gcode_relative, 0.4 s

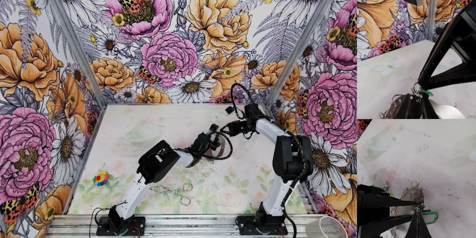R 432 -185 118, 31 69 -66, 60 -68 -43, 2. L 426 -157 96, 74 -65 -17, -66 -75 0, 16. Camera -138 58 886, 65 0 -76, 0 -100 0

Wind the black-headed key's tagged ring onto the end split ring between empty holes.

T1 G91 G1 X0.3 Y0.0 Z0.0 A0.2 B1.5 C-1.0 S0.0
T2 G91 G1 X-0.6 Y-0.2 Z-1.2 A-1.9 B-1.9 C1.0 S17.0
